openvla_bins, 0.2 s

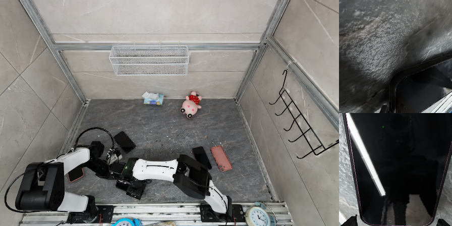R -143 372 803, 1 64 77, 32 -73 61, 72. L -278 339 842, 51 67 54, 80 -14 -58, 11. Camera 888, 0 -64 -77

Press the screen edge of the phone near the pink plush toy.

128 128 129 128 128 128 200 128 128 128 128 128 128 29
